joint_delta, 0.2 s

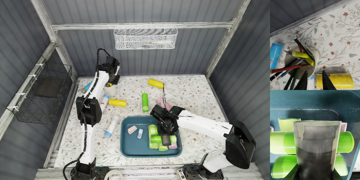R joints 47 88 62 -60 6 47, 195 -115 103, 11 -2 -99, 0 -100 2, 42. L joints -13 134 133 -60 -6 11, 560 204 164, 49 -1 -87, -32 -93 -17, 24. Camera -123 50 893, 63 0 -78, -2 -100 -2

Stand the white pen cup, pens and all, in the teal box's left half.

R507485482518505512482 L501505504502503500499
